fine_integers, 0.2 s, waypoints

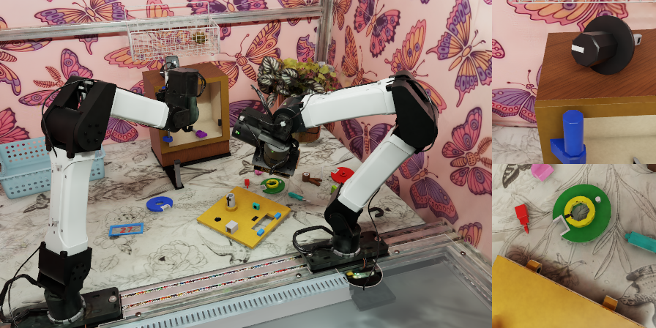R 205 -202 138, 61 -18 -77, -49 -85 -19, 40. L 451 8 268, 99 7 -13, 7 -100 -1, 27. Camera -685 148 715, 82 -26 -51, -30 -95 0
20503,-20230,13791,-28258,8601,-10586,4017,45103,806,26817,-23174,-673,-20341,2665

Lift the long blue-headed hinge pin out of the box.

21181,-17865,14874,-28247,10220,-10442,4032,45120,802,26795,-23189,-677,-20330,2589
